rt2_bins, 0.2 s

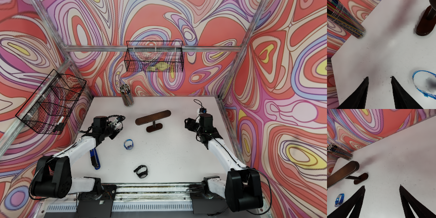R 360 -237 167, 77 26 -58, -3 -90 -44, 71. L 362 251 107, 68 -19 -71, -58 -72 -37, 46. Camera -125 -61 899, 63 0 -78, -1 -100 0

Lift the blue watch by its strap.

0 119 138 137 141 141 130 79 124 122 128 138 142 107 174
